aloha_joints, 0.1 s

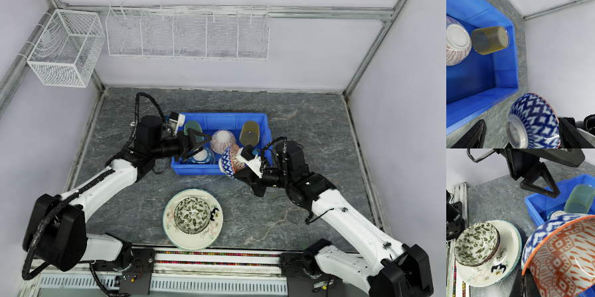R joints 31 63 43 -18 -37 -15, 222 -55 210, 24 85 -47, 92 -35 -16, 4. L joints -21 81 49 4 40 -57, 327 56 218, 38 -85 -36, -7 -42 91, 73. Camera -104 -15 930, 50 1 -86, 3 -100 1
[-0.375, 1.406, 0.861, 0.062, 0.700, -0.991, 0.78, 0.534, 1.104, 0.751, -0.311, -0.652, -0.262, 0.04]

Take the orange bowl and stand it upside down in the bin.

[-0.321, 1.324, 0.683, 0.543, 0.877, -1.269, 0.79, 0.508, 1.118, 0.719, 0.115, -0.789, -0.024, 0.00]
